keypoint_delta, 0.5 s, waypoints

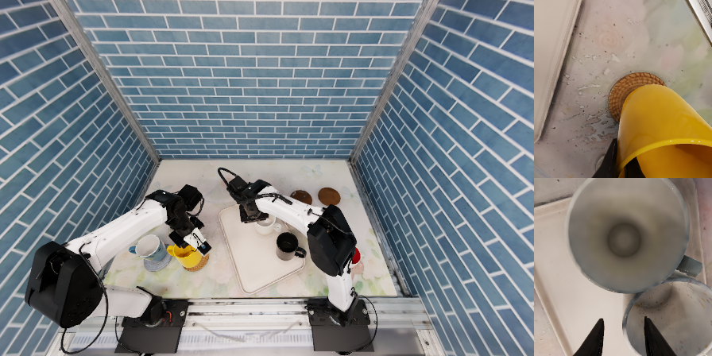R -46 690 365, -3 97 23, 98 -1 18, 35. L -261 692 264, 9 99 -10, -64 -2 -77, 6. Camera 801, 1 77 64, 100 -1 0

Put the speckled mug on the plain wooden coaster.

R500530499534500504466500492 L501516506506501513498499503
